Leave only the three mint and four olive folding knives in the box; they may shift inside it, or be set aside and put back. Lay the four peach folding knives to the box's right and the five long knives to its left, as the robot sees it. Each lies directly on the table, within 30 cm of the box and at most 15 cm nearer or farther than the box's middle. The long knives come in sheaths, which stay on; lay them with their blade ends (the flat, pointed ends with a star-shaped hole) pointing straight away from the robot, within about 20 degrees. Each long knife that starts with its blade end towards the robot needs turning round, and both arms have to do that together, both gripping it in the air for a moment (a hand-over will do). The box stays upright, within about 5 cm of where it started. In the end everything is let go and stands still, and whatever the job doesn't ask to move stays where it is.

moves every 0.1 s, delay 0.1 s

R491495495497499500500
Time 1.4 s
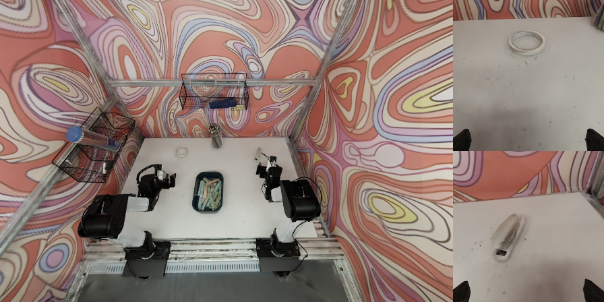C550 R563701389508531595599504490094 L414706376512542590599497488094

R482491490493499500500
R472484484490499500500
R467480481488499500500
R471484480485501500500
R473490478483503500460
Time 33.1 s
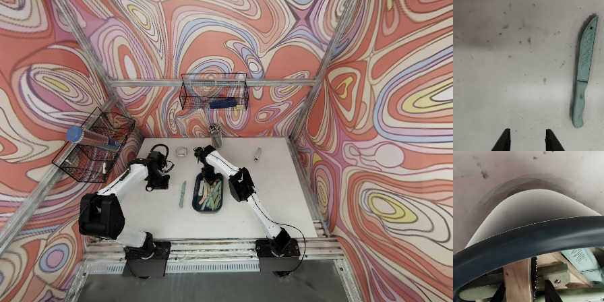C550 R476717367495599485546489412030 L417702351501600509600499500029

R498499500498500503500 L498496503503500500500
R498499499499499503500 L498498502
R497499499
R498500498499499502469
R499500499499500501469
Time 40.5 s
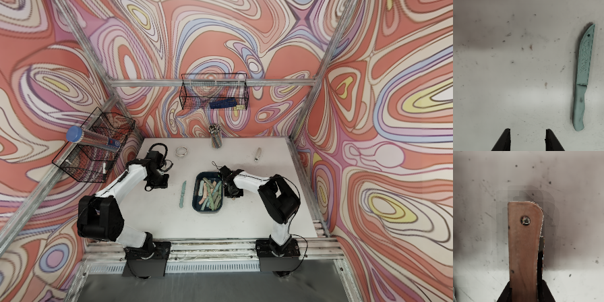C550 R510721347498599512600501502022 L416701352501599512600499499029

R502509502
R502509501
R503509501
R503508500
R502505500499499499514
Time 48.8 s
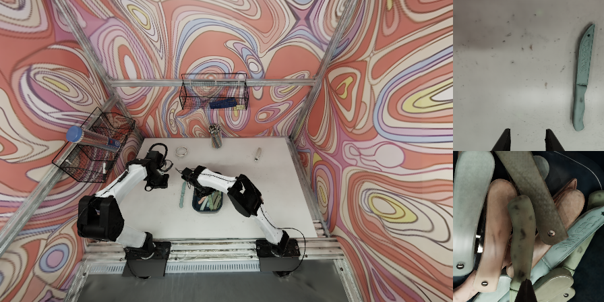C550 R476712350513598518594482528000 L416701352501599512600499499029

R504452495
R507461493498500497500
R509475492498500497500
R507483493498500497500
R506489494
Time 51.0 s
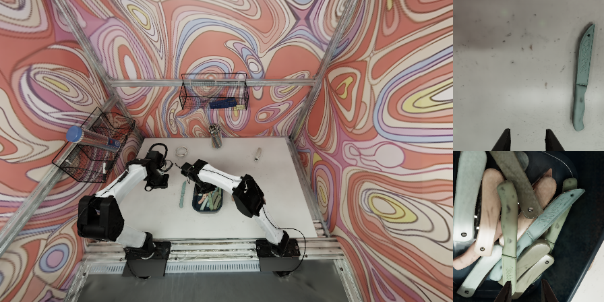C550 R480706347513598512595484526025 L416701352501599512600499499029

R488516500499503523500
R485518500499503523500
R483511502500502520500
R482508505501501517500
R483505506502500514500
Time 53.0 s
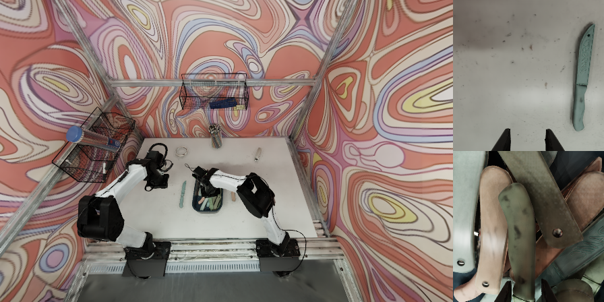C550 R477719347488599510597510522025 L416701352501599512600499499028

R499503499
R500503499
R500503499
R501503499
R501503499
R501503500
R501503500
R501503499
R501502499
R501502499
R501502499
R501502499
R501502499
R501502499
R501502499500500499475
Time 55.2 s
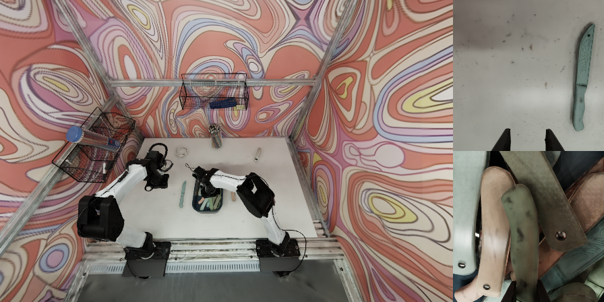C550 R477719347487599510597510522017 L416701352501599512600499499028

R499456500
R499442501
R497433503502499503490
R498438502503499503490
R500444500503500503490
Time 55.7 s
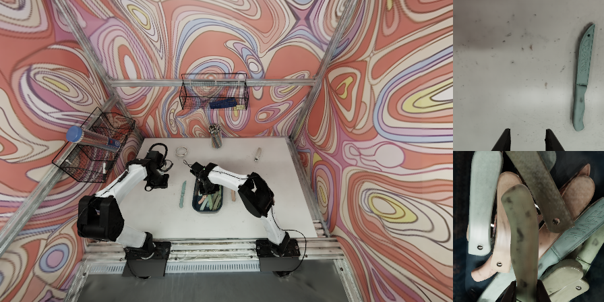C550 R476709348490599507597508521017 L416701352501599512600499499028

R502454499503500503490
R501461500504500504490
R499464501504500505490
R497465503505500506490
R496464504505500506490
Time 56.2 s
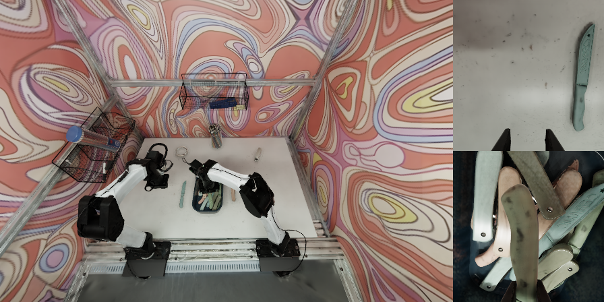C550 R477707347493600505598506521017 L416701352501599512600499499028

R495464504506500507490
R496467504506500507490
R497474503505500505490
R498486502503500503490
R499499501
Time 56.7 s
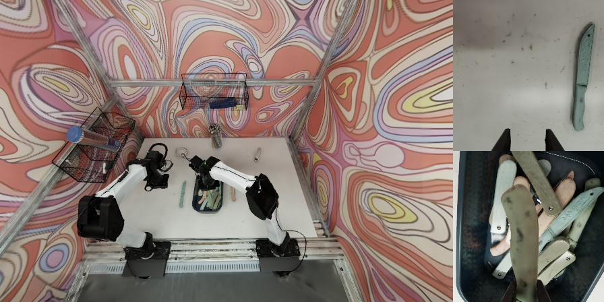C550 R476697348486598510597512522017 L416701352501599512600499499028

R501506500
R502506500
R502506500
R502506500
R501506499
R501505499
R501504500
R501503501
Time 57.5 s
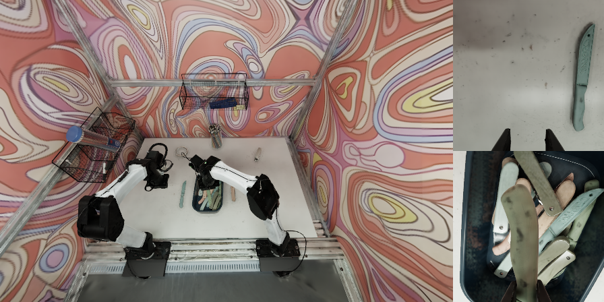C550 R476697347487599510597511522017 L416701352501599512600499499028

R501503501
R499502500497503502490 L505497500504503498500
R497502499494506505490 L510493500508506495500
R493500498490511509490 L517489499514509492500
R491498498487514512490 L522484499518512490500
R488495497484516514490 L526482502520514488514
R485493497483517516490 L528481505521515487514
R483490497482518517490 L530483505521516486507
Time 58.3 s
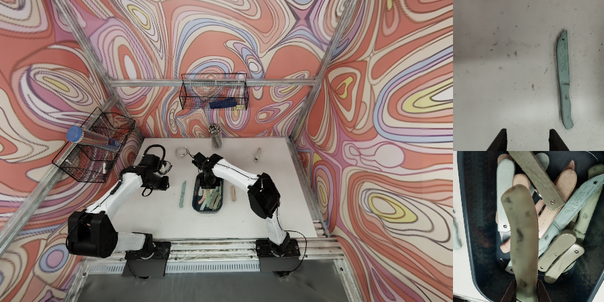C550 R476697347478598500597522504017 L421696351512595529599491489041

R481488498482518517490 L530482505522516486500
R480485498482517518490 L531480506523517486500
R480483499482517518490 L531478507524517486500
R480480500481516518490 L531478507524517486500
R481478500481516518490 L531477507524517486500
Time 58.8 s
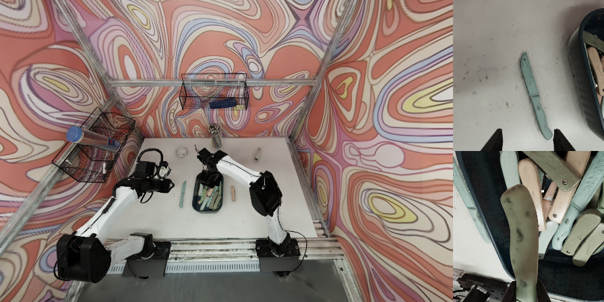C550 R473694347461591487591535476017 L429692351531583547594481470042

R482475501480515518490 L532475507525517486500
R482472502480515519490 L532474507526517486500
R482469502480514519490 L533472506526518486500
R483467503479514519490 L534471505526518485500
R484465503479513519490 L534469505527518485500
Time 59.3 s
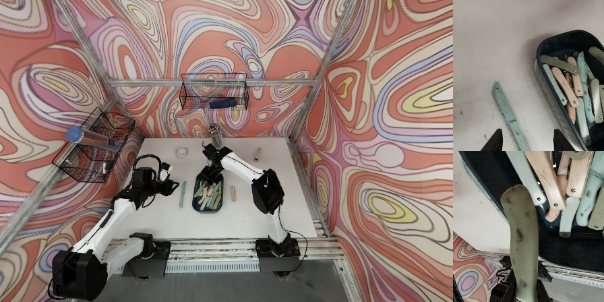C550 R470688348445580477577539449017 L438687351551564558584477451042

R485462504479512519490 L533468503528518485500
R487460504479512519490 L533466503528518485500
R488458504478511519490 L532464502529518485500
R490456504477510519490 L532463501529518485500
R492453504477509520490 L531463500529517485500
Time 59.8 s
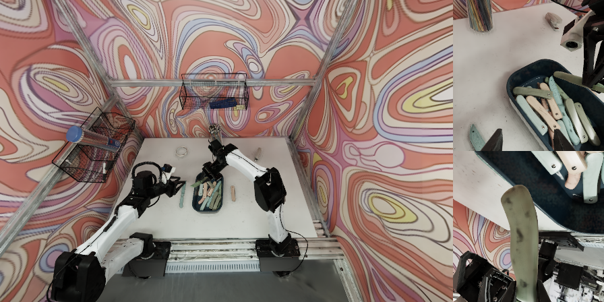C550 R469681350429564470560533427017 L447681352569539561571480432042

R494451505477508520490 L530464499528517485500
R496450505477507520490 L529463498528517485500
R499448505477506520490 L528461496529517484500
R500448504479504520490 L526461494528516485500
R499453503483502517490 L520463492525513488500
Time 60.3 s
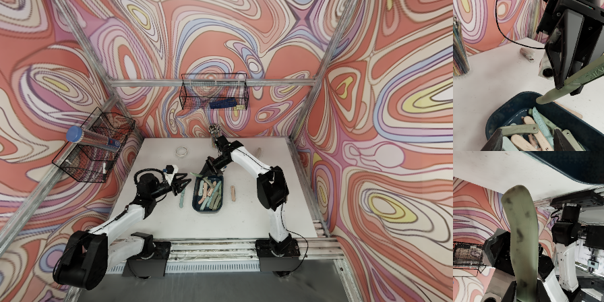C550 R470671353417543465546518413017 L456677354583514554556487418042

R500456501486501516490 L517464491523511489500
R501458500489500515490 L514468490521509491500
R502462500490499514490 L512476490517509492500
R503465500491499513490 L510480489514508494500
R502467499493499511490 L508482490512506495500
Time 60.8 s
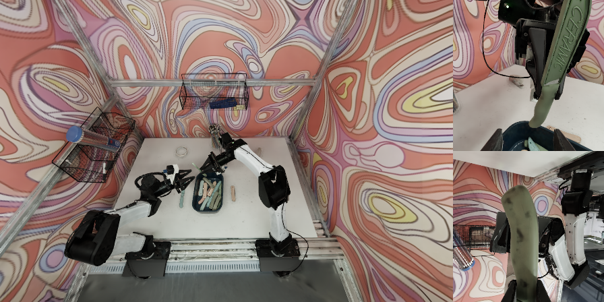C550 R471664355412529463541508409017 L461670354588497548548497412042

R502468499494499511490 L508483489512506495500
R502468499495499511490 L508486490511506495500
R504468499495499511490 L509488491510506495500
R504469499496498511490 L508488491509506496500
R504472497497498510490 L506487491508505497500
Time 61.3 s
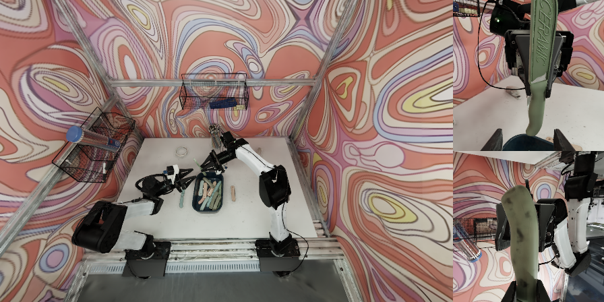C550 R471661356410523462539503408017 L463668354590490543544502410042

R503474496499498509490 L503487491507503497500
R502476496500498508490 L503489492506503498500
R502477496500498508490 L503491493505503498500
R502477495501498507490 L503493493504502499500
R502477495501498507490 L502495495503502499500
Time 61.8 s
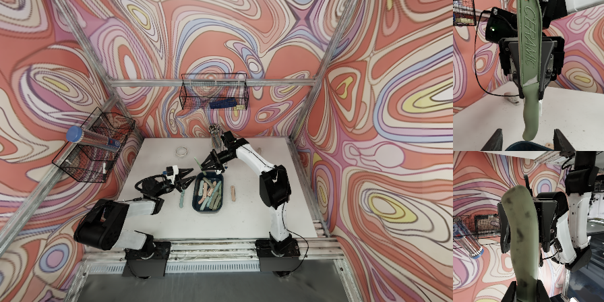C550 R471660356410521462539502408017 L464666352590486541542505409042

R502479495501498507490 L501497497
R502482497501498505490 L500498498
R501489498501499504490
R500495500
hold
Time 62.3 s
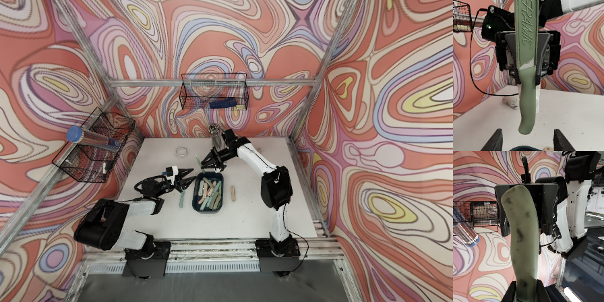C550 R472654355409515461541506409017 L464665352591485540541507409042

R500503500
R500504500
R500504500
R500504500
R500504500
R500503500
R500502501
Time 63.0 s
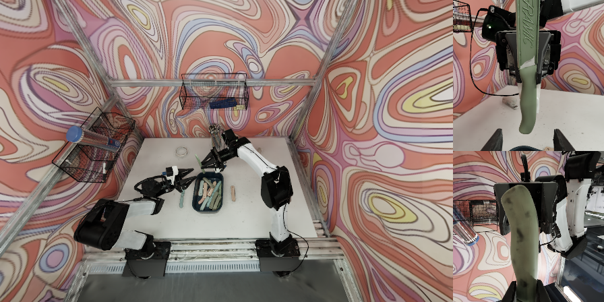C550 R472654355409515460541505409017 L464665352591485540541507409042

hold
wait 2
L509500504
L516499507
L521498509
L514497513
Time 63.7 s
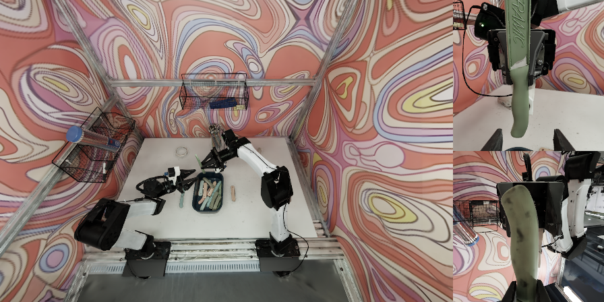C550 R472655355409515460541505409017 L468665351592486537538505408042

L511496514502497500500
L509497514502496500500
L510496513502497500500
L510496512502497500500
L507496511502497500500
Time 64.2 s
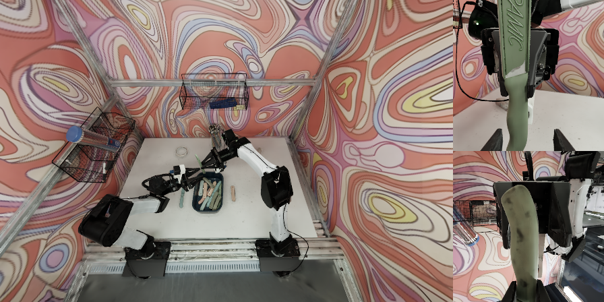C550 R472655355409515460541505409017 L472665353591486538539504408042

L508496511502498500500
L508496511502498501500
L508496510502498501500
L506496509502498500500
L503497508502498500500
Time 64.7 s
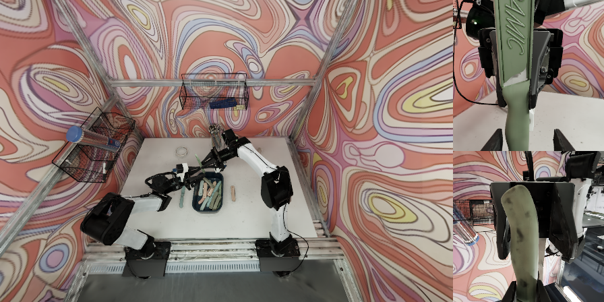C550 R472654355409515461541505409017 L475664354591486538539504408042

L502497508503498500500
L502496507503498500500
L502496506503498500460
L502496505503499500460
L501498502502500500482
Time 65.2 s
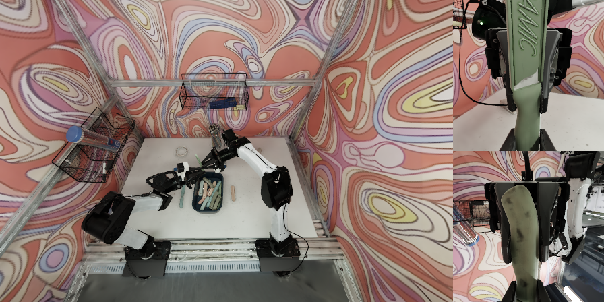C550 R472654355409515461540505409017 L475664356590486541541505409017

L502498500502501500484
R498501499 L501498499501501500484
R498501499 L501498499501501500484
L500498499
L500498499
L500498499
L500498499
L500498499
L500498499
L500498499
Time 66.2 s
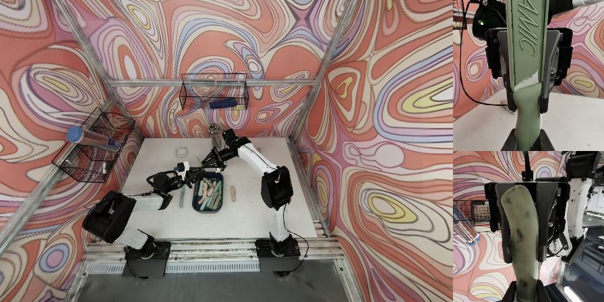C550 R472654356409515461540505409017 L475664357590486540541506409017

L501498498
L501498498
L501499498
L501499498
L501499498
L501499498
R500502500500500499515 L501499498
R500502500500500499515 L501499498
R500501500500500499513 L501499498
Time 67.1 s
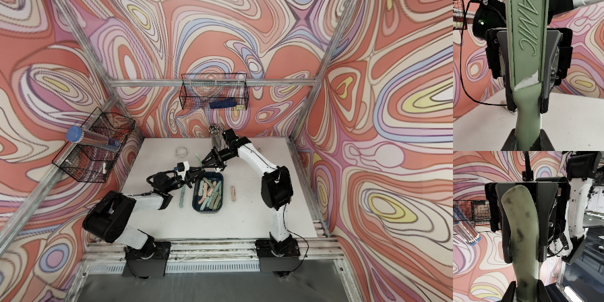C550 R472654356409516462540505408030 L476664356591486539540506408017

L497499502
L497499502
L497499502
R507500501 L486501499
R513499504500499499500 L474502496
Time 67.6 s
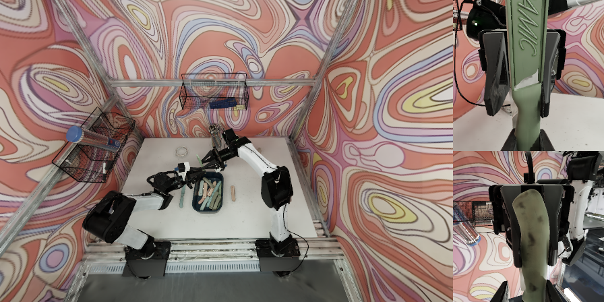C550 R472655356409516461540506409030 L476664356591486538539507408017

R514504504503497497500 L464511492494495503490
R514511501505496494500 L460520488487492506490
R509520493506495491500 L468528488480490509490
R503524486507493488500 L475536493475489512490
R498524485510492488500 L480548499470488514490
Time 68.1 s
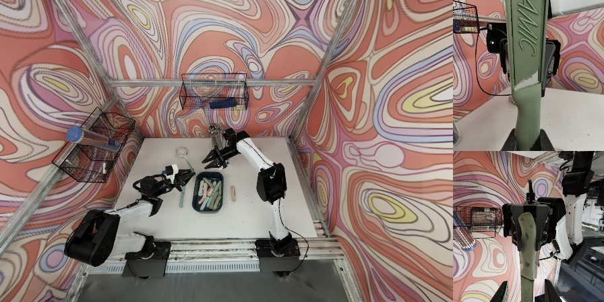C550 R475659357412525459544511411030 L463661351588490546547507412017

R495525486512492488500 L479558502466486516490
R494526485512491488500 L477561503464484516490
R494527488512492488500 L475557502465483516490
R496527491511492488500 L474551500467483516490
R497527493512492488500 L474548498469483516490
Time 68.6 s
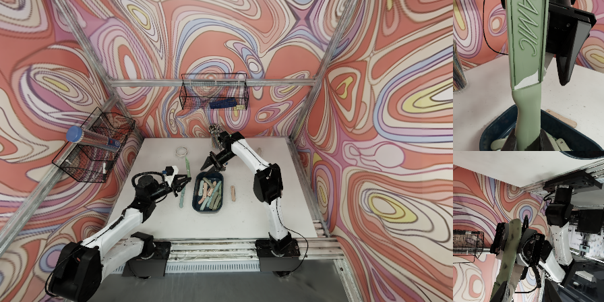C550 R472667353422544456555518419030 L456672350580519558560489421017

R497526494512492488495 L474548496470484517490
R498525493513492488495 L473547495470484517490
R499523494513492488500 L473545493470484517490
R499523495513492488500 L472543492471484516490
R500523497513491489500 L472542490472484516490
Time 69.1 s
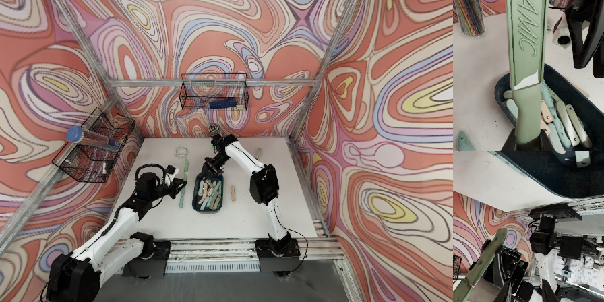C550 R471676350433561457566522429026 L449683349564548560575480437017

R500523498514491489500 L472543489471484516490
R500522498514491489500 L472542488471483516490
R501521499514491489500 L471539488471483516490
R500520500514491489500 L472538486472483516490
R500520502514491489500 L472536485472484516490
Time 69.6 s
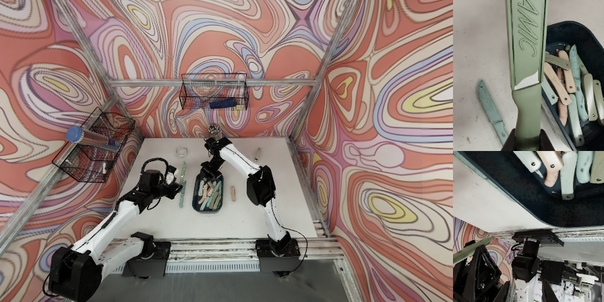C550 R470683348447576461577524441026 L440693348543574552588479457017

R501519503514491490500 L472536484473484516490
R501518503515490490500 L471535484473484516490
R502517504515490490500 L472535483473483516490
R501516505515490490500 L472535483473483516490
R500515506515490490500 L475537482473484516490
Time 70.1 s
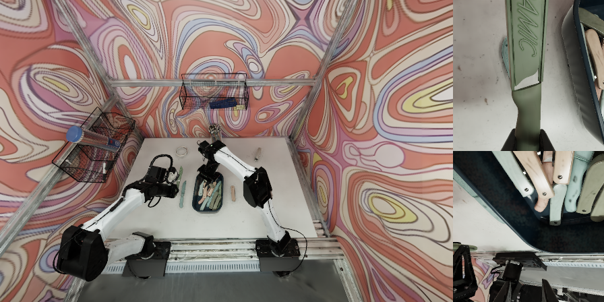C550 R470689347462587469587522455026 L433704346523591534596484478017

R500514507515490490500 L476539482473484516490
R501513507515490490500 L481540482475485515490
R501512507514491491500 L485537484479487514490
R502509507511493493500 L489529485484490512490
R501508508512493493500 L490523486488492509490
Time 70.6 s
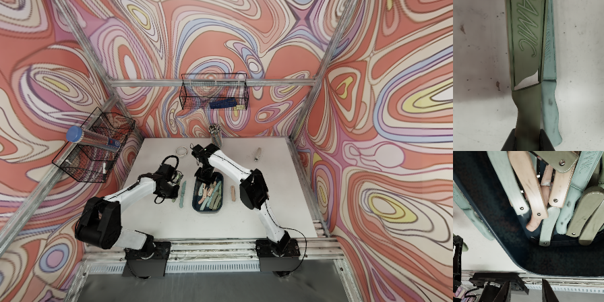C550 R470693347474594479593519469026 L430717344507599513600493494017

R501508508512493492500 L490520488491493507490
R500507507510494493500 L490516489493495506490
R499507506510493493500 L491517489493496506490
R500506507510493494500 L491518487493497505490
R500505507510494494500 L491519486493497505490
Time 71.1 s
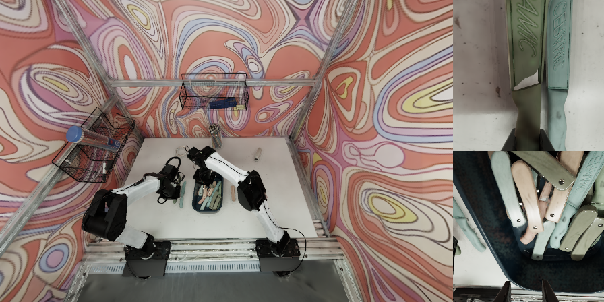C550 R470696348483598488597514479026 L430720346505599511600495497017

R499505507512493493500 L491517484493498505490
R499505508513492491500 L490515482492498505490
R499505509514491491500 L490513482492498505490
R499504510515490490500 L490513481491498505490
R501503509513492491500 L490513481491498506490
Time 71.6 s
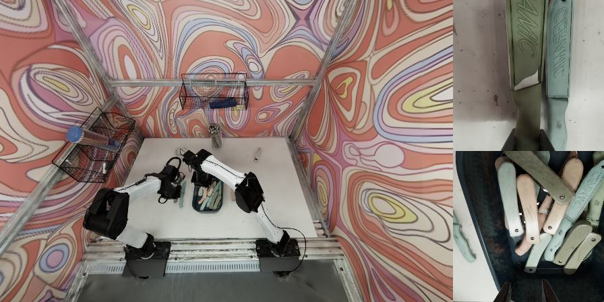C550 R469697349492600499599508492026 L430721346505599513600495497017

R500502510512493492500 L490513481491498506490
R500502509510495494500 L491511482492498505514
R500501509510495495500 L493506486494498503512
R500501508507497496500 L496502491497499502510
R500501506505498497500 L498501496
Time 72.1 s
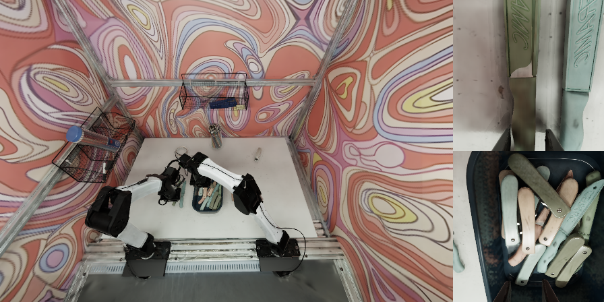C550 R469697350498600509600502500026 L428724343501600506600499499028

R501501505504500498500 L499500498
R500501504503500498500
R500501504503500498500
R499501502
hold
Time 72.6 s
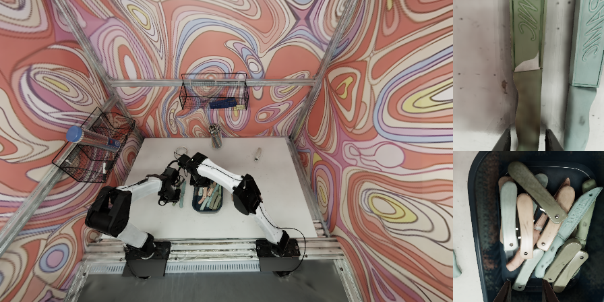C550 R469698351500599512600500501026 L427724342500600505600500500028

hold
hold
hold
hold
hold
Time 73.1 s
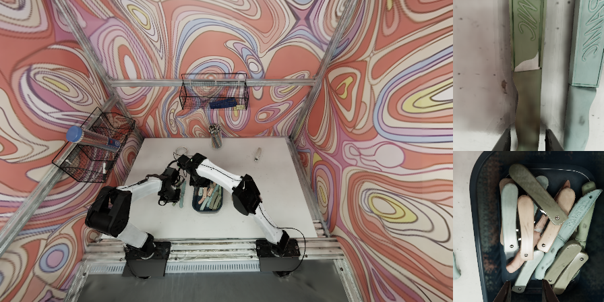C550 R469698352500599513600499501026 L427724342500600505600500500028

hold
R501505497 L500490500
R501509495 L500480499
R501520489 L500467499
R501525483 L502455502
R499525482 L496452507
R495519484503501505500 L489454508501500500500
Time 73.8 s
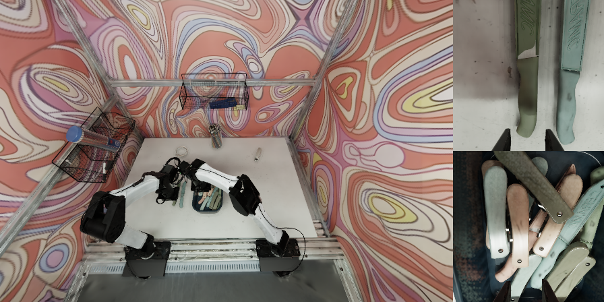C550 R471711346507599508600493502026 L428714343501600507600499499028

R493508491504502508500 L486464506
R493503498505502508500 L480474509501500501500
R494501503504503507500 L480482511
R495500504503502506500 L480486514503501500500
R497500504503502505500 L484487516504502500500
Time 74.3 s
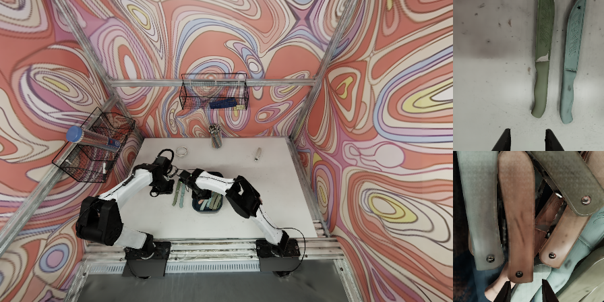C550 R469718344503599511600496501026 L421704346500600508600500502028

R500499502502502504500 L489491513503502500500
R502499501501502503500 L491493512503503500500
R502498501 L492494512502502500500
R503498502 L492494513
R503499501 L492494514502501499500
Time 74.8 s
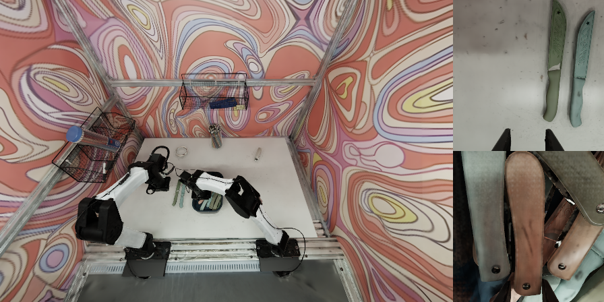C550 R468720344501599512600499501026 L418702349500599510600500500028

R504499501 L494495511
R504501500 L495496508
R504503500 L498496507
R504503500 L498496507
R504502499 L498497507
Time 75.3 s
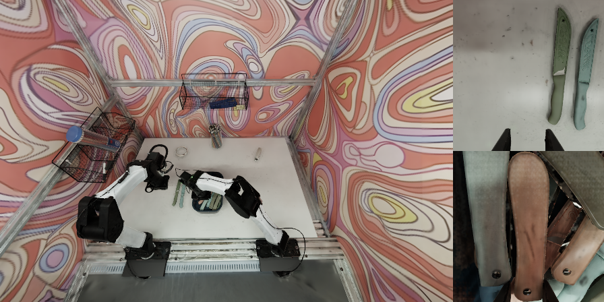C550 R468721345501599512600499501026 L416702351500599511600500500028

R505501499 L498497506
R505501499 L499498505
R505501499 L500498503
R505501499 L501499502
R505501498
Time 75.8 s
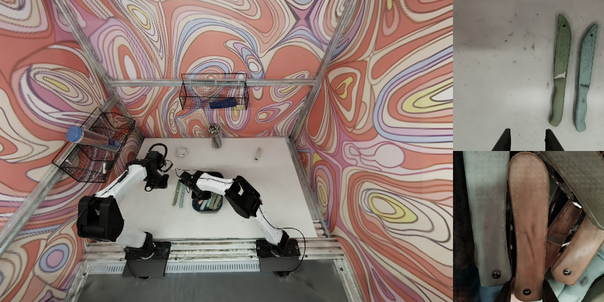C550 R468721345500599513600500501026 L416701352500599512600500500028

R504501499
R504501499
R504501499
R504501499
R504501499
R504501499
